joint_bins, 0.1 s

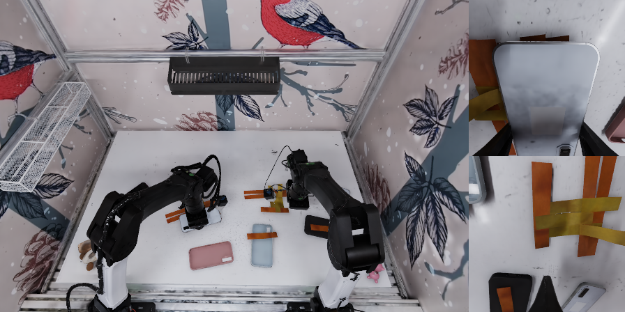R joints 9 101 74 -54 2 -80, 347 -256 71, 13 1 -99, 99 -4 13, 0. L joints -34 115 84 -60 0 37, 302 96 34, -2 2 -100, -94 -33 1, 72. Camera -103 -53 912, 62 1 -78, 0 -100 -1

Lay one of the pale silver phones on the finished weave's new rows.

128 128 128 128 128 128 0 128 129 129 128 128 128 165
